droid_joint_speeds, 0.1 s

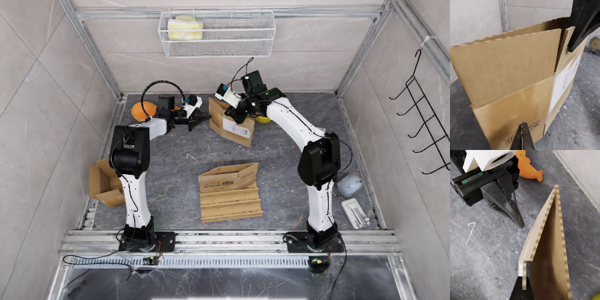R joints 28 119 111 -43 -23 -29, 449 10 202, 33 62 -72, 90 -43 4, 2. L joints -7 124 80 9 68 31, 481 93 139, 20 -96 -21, -98 -21 4, 0. Camera -150 13 922, 51 1 -86, 0 -100 -1

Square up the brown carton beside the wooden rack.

[-0.10, 0.28, 0.44, -0.45, -0.46, 0.12, 1.00, -0.08, 0.14, 0.15, 0.08, -0.04, -0.10, 1.00]
